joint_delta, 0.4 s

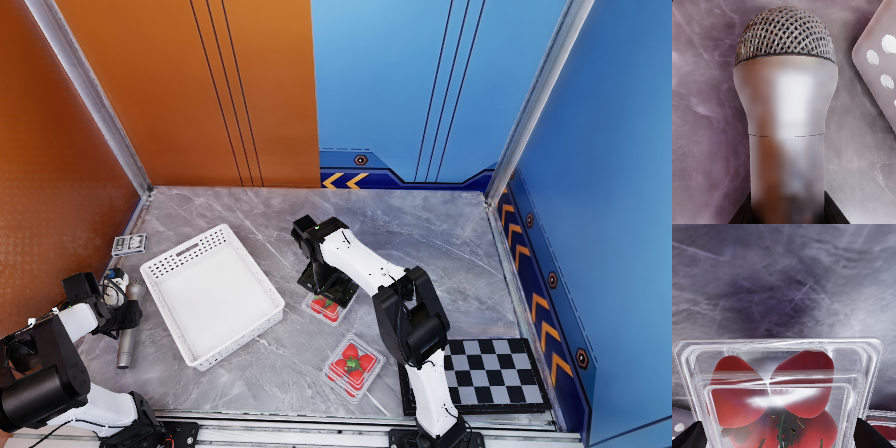R joints 38 117 98 -72 0 67, 309 -66 92, 0 -1 -100, -48 -88 1, 88. L joints 33 85 36 -15 9 18, 278 447 24, 47 9 -88, 20 -98 1, 36. Camera -141 -108 920, 64 3 -77, 3 -100 -1

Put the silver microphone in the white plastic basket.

R513418537386502528498 L509404558342504508486
